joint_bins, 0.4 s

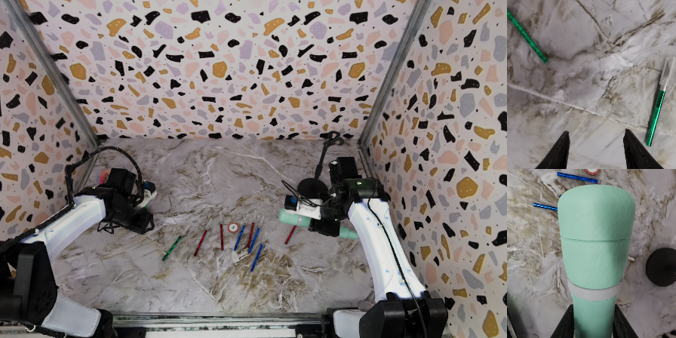R joints 2 74 71 -74 -15 -74, 248 -255 191, 23 27 -93, 96 -24 17, 32. L joints -6 88 59 -46 3 15, 309 255 82, 27 -11 -96, -38 -92 0, 50. Camera -136 -75 877, 64 -2 -76, -2 -100 1

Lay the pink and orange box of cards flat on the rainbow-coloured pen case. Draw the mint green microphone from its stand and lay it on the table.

129 119 94 139 136 130 77 100 105 107 129 125 112 114
